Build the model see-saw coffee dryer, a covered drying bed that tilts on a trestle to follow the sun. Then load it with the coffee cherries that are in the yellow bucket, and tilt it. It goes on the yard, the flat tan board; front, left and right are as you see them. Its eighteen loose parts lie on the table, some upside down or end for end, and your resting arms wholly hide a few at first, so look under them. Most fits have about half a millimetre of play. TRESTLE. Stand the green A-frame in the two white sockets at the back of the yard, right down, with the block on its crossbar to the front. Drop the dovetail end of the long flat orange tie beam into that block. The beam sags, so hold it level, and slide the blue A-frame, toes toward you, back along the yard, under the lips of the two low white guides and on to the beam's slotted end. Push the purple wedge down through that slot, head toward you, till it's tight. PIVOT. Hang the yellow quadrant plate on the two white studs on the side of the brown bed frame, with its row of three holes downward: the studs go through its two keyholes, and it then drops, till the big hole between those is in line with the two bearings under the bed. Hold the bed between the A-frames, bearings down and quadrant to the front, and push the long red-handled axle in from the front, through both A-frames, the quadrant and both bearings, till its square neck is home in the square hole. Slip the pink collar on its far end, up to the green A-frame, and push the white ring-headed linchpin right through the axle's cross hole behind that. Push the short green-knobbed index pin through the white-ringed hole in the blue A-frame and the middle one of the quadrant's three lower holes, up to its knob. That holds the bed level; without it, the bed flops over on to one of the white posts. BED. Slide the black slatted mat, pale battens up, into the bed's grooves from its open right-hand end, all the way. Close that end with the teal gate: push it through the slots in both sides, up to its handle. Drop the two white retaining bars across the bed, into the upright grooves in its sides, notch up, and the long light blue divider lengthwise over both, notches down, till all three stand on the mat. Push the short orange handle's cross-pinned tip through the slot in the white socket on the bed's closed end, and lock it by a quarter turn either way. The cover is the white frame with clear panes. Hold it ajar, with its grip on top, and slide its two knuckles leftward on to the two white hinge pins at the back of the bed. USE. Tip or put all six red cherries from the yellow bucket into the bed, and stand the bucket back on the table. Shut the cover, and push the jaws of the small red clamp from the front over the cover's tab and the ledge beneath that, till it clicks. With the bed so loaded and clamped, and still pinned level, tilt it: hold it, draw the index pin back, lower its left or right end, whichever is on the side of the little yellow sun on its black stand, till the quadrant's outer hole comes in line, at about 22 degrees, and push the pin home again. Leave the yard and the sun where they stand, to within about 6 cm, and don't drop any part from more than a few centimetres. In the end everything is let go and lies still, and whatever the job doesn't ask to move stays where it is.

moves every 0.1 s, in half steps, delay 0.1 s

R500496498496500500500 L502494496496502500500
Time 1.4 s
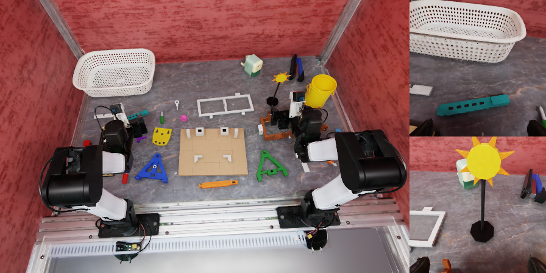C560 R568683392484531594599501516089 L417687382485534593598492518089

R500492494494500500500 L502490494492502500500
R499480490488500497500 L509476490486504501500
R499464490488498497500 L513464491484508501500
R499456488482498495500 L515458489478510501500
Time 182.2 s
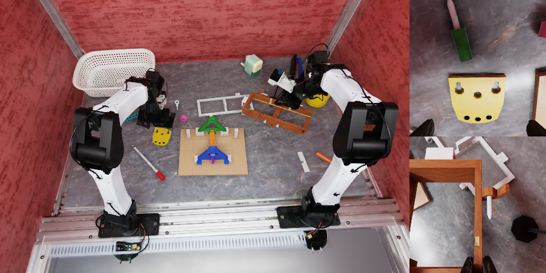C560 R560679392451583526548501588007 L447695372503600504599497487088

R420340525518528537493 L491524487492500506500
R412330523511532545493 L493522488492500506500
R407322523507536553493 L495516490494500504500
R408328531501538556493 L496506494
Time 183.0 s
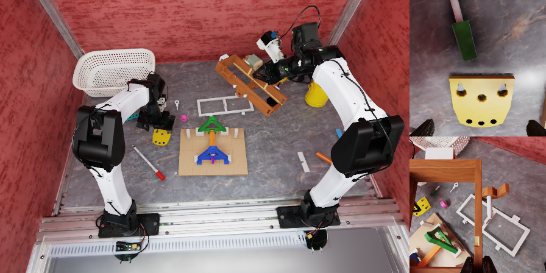C560 R533644398435564541569527567007 L446698371501600501599499488088

R470484594494518530493
R485494577503510520493
R490482562513504515493
R494458542521500513493
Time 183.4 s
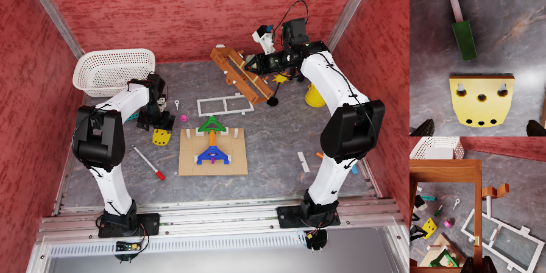C560 R529649408433562540572542555007 L446698371501600501599499488088

R494444532523498511493
R494446526521498511493
R497450522519498509493
R497450522520498507493
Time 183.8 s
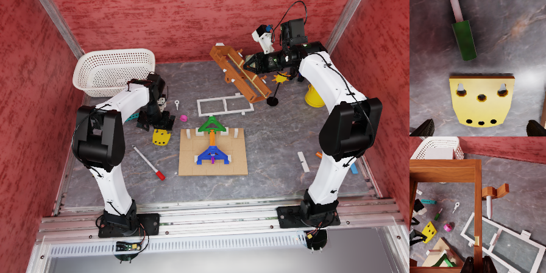C560 R528649410432560542572543555007 L446698371501600501599499488088

R497452522520498507493
R499454520520498507493
R499462516516498505493
R503476510510500503493
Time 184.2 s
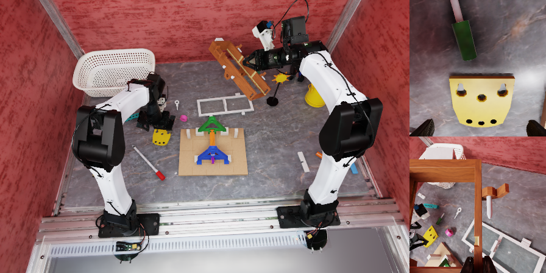C560 R527645412430556544570542558007 L446698371501600501599499488088

R502486504
hold
hold
hold
